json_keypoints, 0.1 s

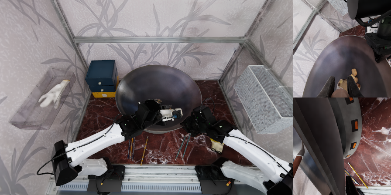R 225 -127 164, 43 46 -78, -70 -37 -61, 6. L 238 -37 316, 59 -73 -36, -70 -23 -68, 19. Camera -117 70 881, 60 1 -80, 1 -100 -1
{"right": {"points": [174.0, -182.8, 256.6, 234.5, -122.4, 171.5, 216.4, -131.8, 155.8]}, "left": {"points": [167.9, 50.3, 359.4, 224.7, -41.2, 303.0, 252.0, -32.1, 329.3]}}

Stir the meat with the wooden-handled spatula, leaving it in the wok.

{"right": {"points": [174.0, -182.9, 256.6, 232.5, -123.6, 169.7, 218.5, -130.9, 157.5]}, "left": {"points": [148.4, 48.3, 368.2, 205.7, -42.3, 313.4, 221.0, -37.7, 325.4]}}
